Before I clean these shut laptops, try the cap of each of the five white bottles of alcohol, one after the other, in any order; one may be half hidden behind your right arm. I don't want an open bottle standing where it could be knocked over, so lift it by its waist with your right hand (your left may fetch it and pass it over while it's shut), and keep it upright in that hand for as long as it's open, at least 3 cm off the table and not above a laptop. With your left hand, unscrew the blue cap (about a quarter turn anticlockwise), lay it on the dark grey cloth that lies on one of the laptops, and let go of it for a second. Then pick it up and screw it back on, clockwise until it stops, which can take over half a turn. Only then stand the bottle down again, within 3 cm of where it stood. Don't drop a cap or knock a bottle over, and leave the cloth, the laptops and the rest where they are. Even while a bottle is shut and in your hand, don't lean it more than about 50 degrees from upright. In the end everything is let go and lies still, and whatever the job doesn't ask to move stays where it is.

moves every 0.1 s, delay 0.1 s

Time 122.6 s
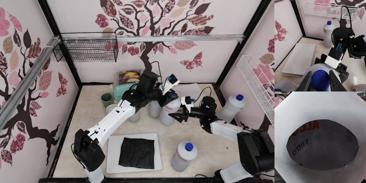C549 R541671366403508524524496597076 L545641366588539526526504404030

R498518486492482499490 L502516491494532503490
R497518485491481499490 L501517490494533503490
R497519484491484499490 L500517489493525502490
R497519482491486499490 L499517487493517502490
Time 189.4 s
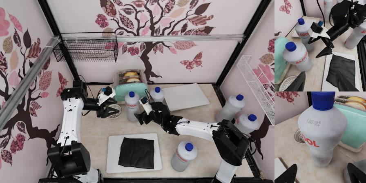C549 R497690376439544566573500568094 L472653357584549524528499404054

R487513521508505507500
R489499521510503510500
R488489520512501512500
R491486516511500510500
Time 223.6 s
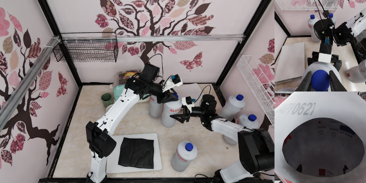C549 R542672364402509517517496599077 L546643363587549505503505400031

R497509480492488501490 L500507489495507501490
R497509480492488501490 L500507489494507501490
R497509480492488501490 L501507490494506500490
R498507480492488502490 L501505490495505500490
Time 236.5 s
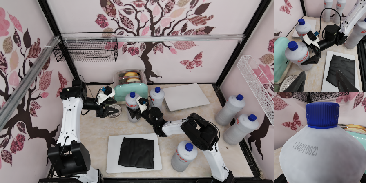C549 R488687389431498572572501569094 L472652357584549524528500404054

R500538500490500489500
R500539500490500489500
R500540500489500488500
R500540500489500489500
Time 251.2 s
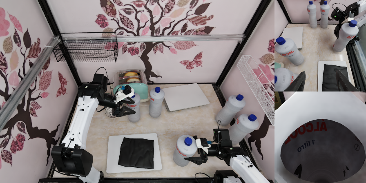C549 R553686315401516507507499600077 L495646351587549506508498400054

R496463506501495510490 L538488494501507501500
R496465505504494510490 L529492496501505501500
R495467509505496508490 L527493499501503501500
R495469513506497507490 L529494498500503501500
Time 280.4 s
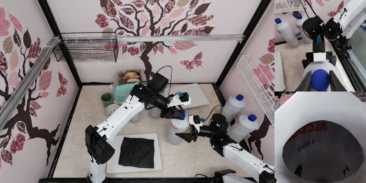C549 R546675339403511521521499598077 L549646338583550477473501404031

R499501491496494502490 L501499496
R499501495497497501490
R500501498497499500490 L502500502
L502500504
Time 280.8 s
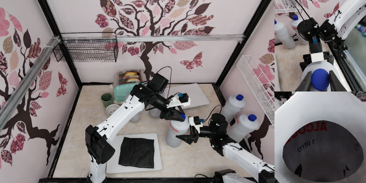C549 R546675336402509515516501599077 L549646336583549473470498405030

L502500504
L502500504
L502500504
L502500504
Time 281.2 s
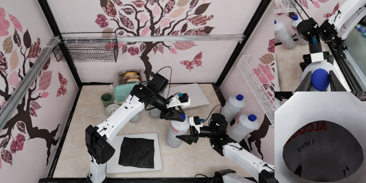C549 R546675336402510515515502599077 L549646336583549473470498405030

L502500504
L502501503
L501501503
L501501503
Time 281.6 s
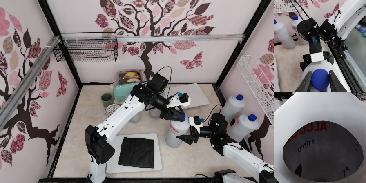C549 R546675336402510514515502599077 L549646336583549473470498405030

L501501503502499500524
L501501503502499500525
L501501503501499500522
R500505502 L500498507501497500500
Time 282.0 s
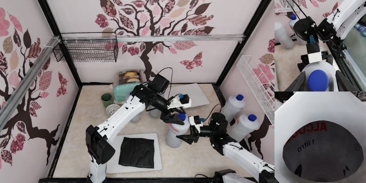C549 R545673336401509513513502599077 L550647335582550471468498405054

R501508502499503499490 L498496509502496500500
R501508502499503499490 L499496507501497500500
R501508502499503499490 L486489510502494500500
R501507502 L474481512501491499500
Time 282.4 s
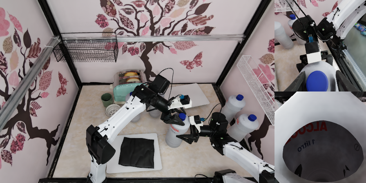C549 R546674336401509514514502599077 L550647335582550472469498405054

R501506501 L463474512501490499500
R504505491500499499490 L456468507501492499500
R506505480500495499490 L454464501502496498500
R507504474499493499490 L459466498502499498500
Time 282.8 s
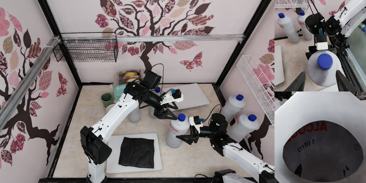C549 R546675335402510516516502599077 L539644342584552481480497402054

R507506469498491499490 L459466495502500497500
R506509466497490500490 L457467492501501497500
R505509468496490500490 L460471491500502497500
R504510465496489501490 L473477488500503497500
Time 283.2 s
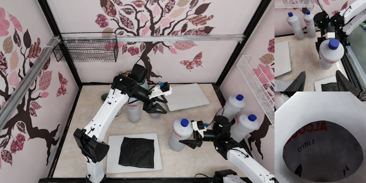C549 R549675329402512513512498599077 L526636346584552487484500401054

R504512462495488502490 L487486486498504497500
R503512459495488503490 L496495487497504498500
R502511460495488504490 L499494490498503497500
R501508463494489505490 L500494492498503497500
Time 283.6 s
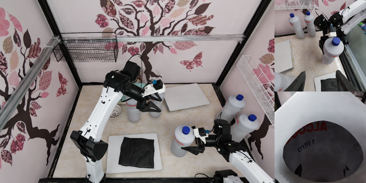C549 R550680322402515508508496600077 L523634344584552486483500401054

R501509468493490506490 L500493492499503497500
R500508472492491507490 L500494493499502497500
R500506475492491508490 L500495495
R499503477492491508490 L500496497
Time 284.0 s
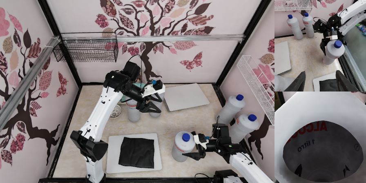C549 R551685317402518506505495600077 L523633343585550483481498402054

R499501479492492509490 L500497498
R499500480492492509490 L499497499
R499499479492493510490 L499497499
R499496481492493510490 L499497499
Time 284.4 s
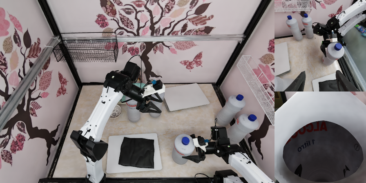C549 R551688316402519504503495600077 L523633343585549482481498402054

R499493482491493510490 L499497499
R498490484492493510490 L500498500
R498488485491494510490 L500499500
R498487485491494511490
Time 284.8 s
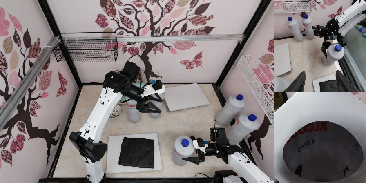C549 R551690315402519503502495600077 L523632342586549483481499402054

R498487485492494511490
R498489486491494510490
R499490488493494509490
R499490490495495507490
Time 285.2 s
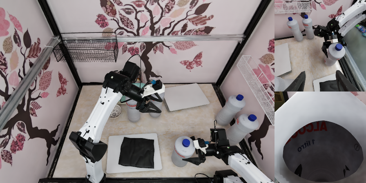C549 R551689313401515501500499600077 L523632342586549483481499402054

R499492492496496506490
R499490495499497505490
R499489497501497505490
R499489497501497505490
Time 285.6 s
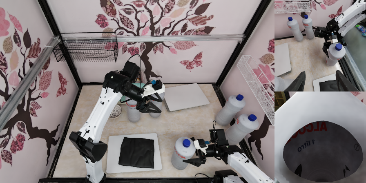C549 R551689312401515499499503600077 L523632342586549483481499402054

R499490497501498505490
R499490498501498505490
R499491498501498505490
R500493497499497505490
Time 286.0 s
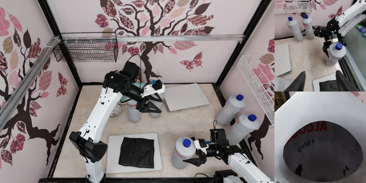C549 R551688312401514499499501600077 L523632342586549483481499402054

R500495496499497504490
R500494496499498504490
R500492496501498504490
R499491496501498505490
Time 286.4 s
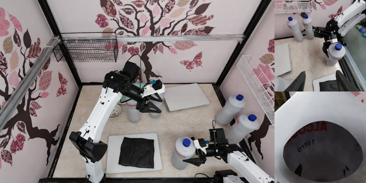C549 R551688312401514499499502600077 L523632342586549483481499402054

R499493496499498504490
R499494497499498504490
R499495496499498504490
R499495496499498504490
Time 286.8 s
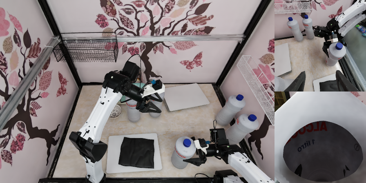C549 R551688312401514499499501600077 L523632342586549483481499402054

R499495496499498504490
R500496496499498504490
R500497495499498504490
R500497495499497504490
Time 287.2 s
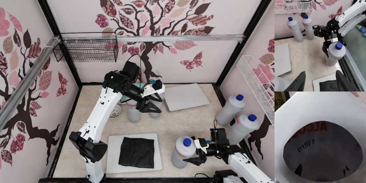C549 R551687312401514499500501600077 L523632342586549483481499402054

R499497495499497504490
R499495495499497504490
R499493496500498504490
R500493496500498504490
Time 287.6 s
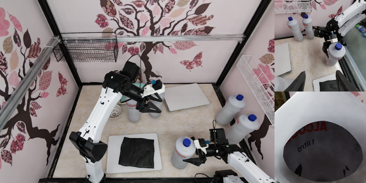C549 R551688312401514499499502600077 L523632342585549483481499402054

R500493496500498504490
R499494496499498504490
R499493497499498504490
R499493498499498504490
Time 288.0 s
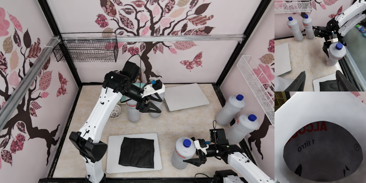C549 R551688312401514499499502600077 L523632342585549483481499402054

R500494498499498504490
R500494498499498504490
R499493497500498504490
R499491497501498504490
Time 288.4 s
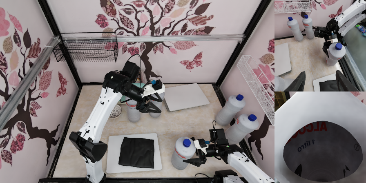C549 R551689312401514499499503600077 L523632342585549483481499402054

R498497496501497505490
R497505496500496504490
R497506495499496504490
R497507494499496504490
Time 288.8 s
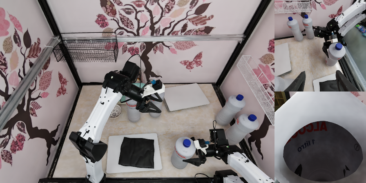C549 R551690312401514498499503600077 L523632342585549483481499402054

R498505495501496504490
R498506496501497504490
R499505495500497504490
R499504494502497504490
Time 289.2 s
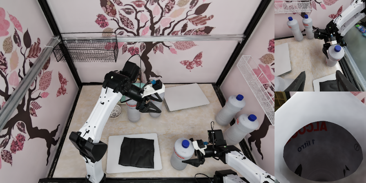C549 R550693312401514498498503600077 L523632342585549483481499402054

R499504495501497504490
R499505495501497504490
R499503494501497504490
R499503494500498503490
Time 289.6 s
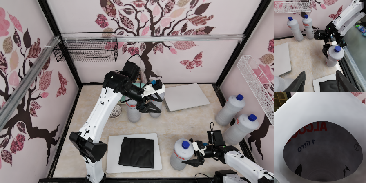C549 R550694312401512497497502600077 L523632342585549483481499402054

R499503495
R499503495
R499503495
R499503495
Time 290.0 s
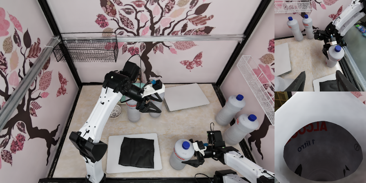C549 R550694312401511496496501600077 L523632342585549483481499402054

R499502495
R500502496
R500502497
R500502498
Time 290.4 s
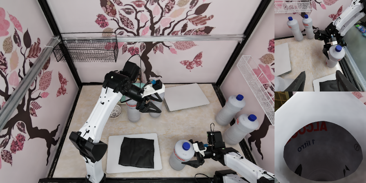C549 R550694311401510496496500600077 L523632342585549483481499402054

R500502498
R500502498
R500502499
R500502499
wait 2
